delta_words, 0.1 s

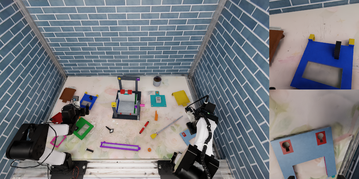R 350 770 310, 16 97 20, 94 -21 27, 50. L -398 790 500, -6 40 91, 99 13 1, 96. Camera 875, -1 78 63, 100 2 0

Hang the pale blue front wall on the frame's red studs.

R left 12 up 3 near 35 tipnear 7 ccw 5 tipleft 4
